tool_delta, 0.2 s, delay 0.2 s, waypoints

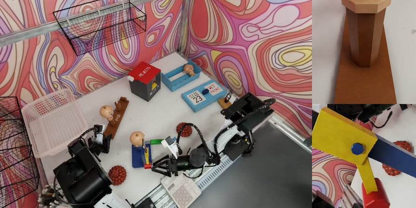R -10 692 175, -99 13 -9, 7 86 50, 55. L -267 775 353, 21 46 86, 97 -1 -23, 36. Camera 805, -1 81 58, 100 1 0

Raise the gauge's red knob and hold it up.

R502491524495497530501 L500501500500500500464
